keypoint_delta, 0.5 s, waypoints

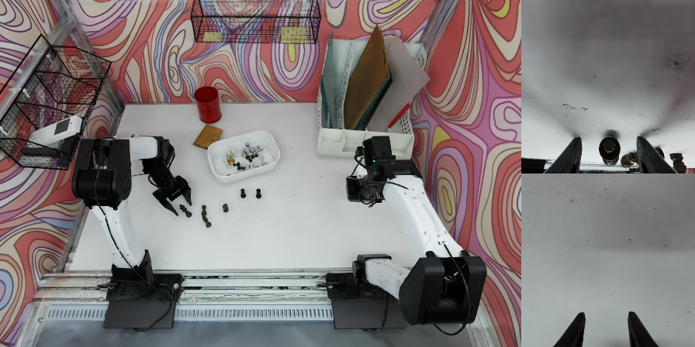R 270 742 424, 0 94 33, 100 0 0, 37. L -266 864 448, 30 90 -32, 73 0 69, 50. Camera 879, -1 83 56, 100 1 0

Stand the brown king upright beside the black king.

R500500500495500500504500500 L501499499505499500499498493
